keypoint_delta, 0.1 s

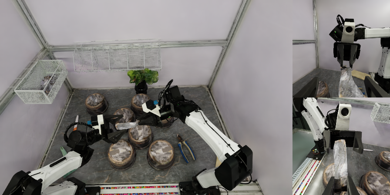R -38 572 356, -94 26 -21, -23 -6 97, 22. L -121 576 347, 92 -30 27, 28 0 -96, 75. Camera 893, -2 76 65, 100 2 0

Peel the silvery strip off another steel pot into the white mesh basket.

R500500500497500511503501489 L501501494500499496498500504
